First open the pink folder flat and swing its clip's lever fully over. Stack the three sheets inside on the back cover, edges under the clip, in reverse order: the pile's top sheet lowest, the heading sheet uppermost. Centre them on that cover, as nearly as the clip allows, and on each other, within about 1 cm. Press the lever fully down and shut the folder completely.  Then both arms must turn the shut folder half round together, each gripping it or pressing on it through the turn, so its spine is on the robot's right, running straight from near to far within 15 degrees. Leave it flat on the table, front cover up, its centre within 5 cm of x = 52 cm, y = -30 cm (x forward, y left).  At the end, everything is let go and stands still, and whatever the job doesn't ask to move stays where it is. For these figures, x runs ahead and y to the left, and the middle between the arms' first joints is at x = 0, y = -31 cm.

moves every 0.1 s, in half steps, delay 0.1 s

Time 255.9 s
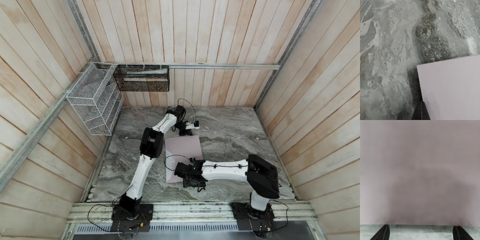C550 R519718317497599517600503501069 L522710395566575491489497401000

R499506504502514498500 L531530475495514493500
R499506504502514498500 L531532473495514493500
R501506504502510498500 L525532474491510494500
R501504504502506498500 L518536475488508496500
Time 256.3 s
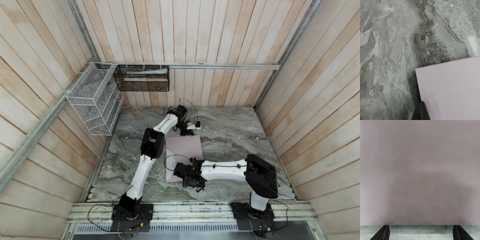C550 R518718317498599517600503496069 L525710394567574490484501401000

R502504502 L509536481488504496500
R502504502 L504536487488504498500
R502504500 L504538487488502498500
L504536487488502496500
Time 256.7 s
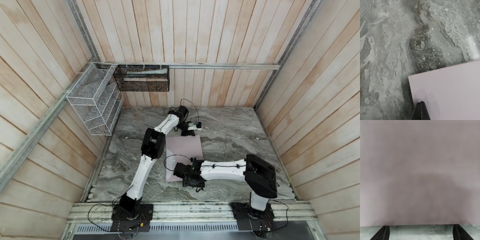C550 R518718318499598517600502494069 L526709393567574489483501402000

L502538486488502498500
L500536488490502500500
L497534491491500503500
L495534493495500505500
